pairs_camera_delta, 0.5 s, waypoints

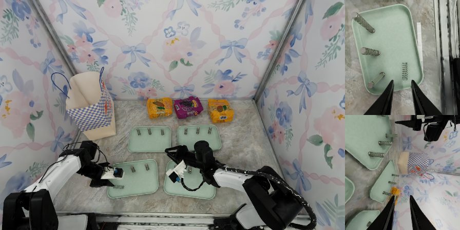R -17 173 805, -86 -14 48, -28 -66 -69, 30. L -276 305 809, 45 60 66, -8 77 -64, 35. Camera 878, -3 -64 -76

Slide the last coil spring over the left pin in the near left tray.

R: position x=+0 y=+0 z=+0 rotation rx=+0.1 ry=+0.0 rz=+0.0 grip=+1 | L: position x=+0 y=+2 z=-3 rotation rx=-0.8 ry=+0.0 rz=+0.1 grip=+1
